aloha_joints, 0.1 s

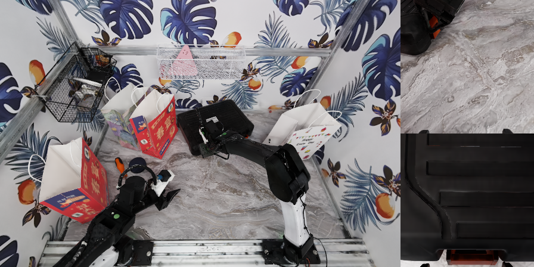R joints 38 122 92 -31 7 11, 424 -8 62, 45 19 -87, 42 -91 1, 54. L joints -26 39 13 -3 21 12, 212 137 123, 58 -67 -46, -76 -65 0, 56. Camera -73 44 808, 63 -2 -78, -1 -100 2
[-0.458, 0.681, 0.225, -0.052, 0.368, 0.203, 0.60, 0.655, 2.129, 1.600, -0.538, 0.120, 0.184, 0.57]

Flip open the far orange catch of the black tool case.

[-0.458, 0.681, 0.225, -0.052, 0.368, 0.203, 0.61, 0.645, 2.187, 1.659, -0.550, 0.111, 0.178, 0.58]
